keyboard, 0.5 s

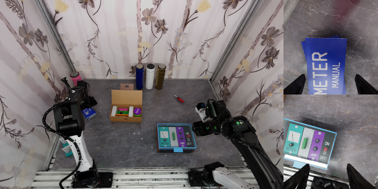R 310 672 322, -11 91 39, 97 0 26, 68. L -370 839 544, -16 97 19, 78 0 63, 87. Camera 882, 1 78 62, 100 -1 0

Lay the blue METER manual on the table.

L> x1
